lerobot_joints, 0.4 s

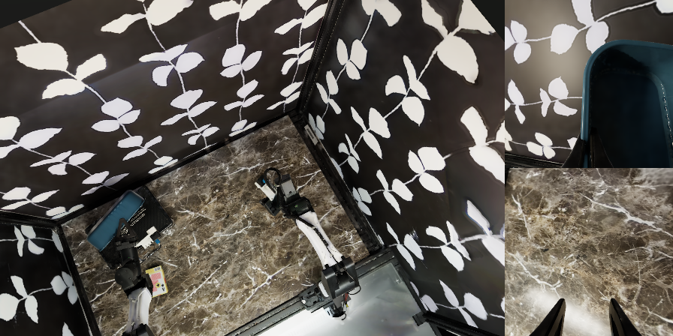R joints -4 98 76 -42 -21 -15, 418 -273 134, 45 32 -83, 31 -93 -19, 41. L joints -5 121 68 65 12 100, 581 220 233, 94 -29 19, 24 14 -96, 7. Camera 266 -115 1415, 22 -13 -97, -49 -87 1
{"right_j1.pos": -3.6, "right_j2.pos": 97.9, "right_j3.pos": 76.0, "right_j4.pos": -41.8, "right_j5.pos": -20.6, "right_j6.pos": -15.2, "right_grip.pos": 44, "left_j1.pos": -4.9, "left_j2.pos": 120.5, "left_j3.pos": 68.4, "left_j4.pos": 64.7, "left_j5.pos": 12.0, "left_j6.pos": 99.9, "left_grip.pos": 7}

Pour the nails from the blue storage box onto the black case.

{"right_j1.pos": -3.6, "right_j2.pos": 97.9, "right_j3.pos": 76.0, "right_j4.pos": -41.8, "right_j5.pos": -20.6, "right_j6.pos": -15.2, "right_grip.pos": 44, "left_j1.pos": -4.9, "left_j2.pos": 119.6, "left_j3.pos": 67.0, "left_j4.pos": 67.3, "left_j5.pos": 9.2, "left_j6.pos": 100.9, "left_grip.pos": 0}
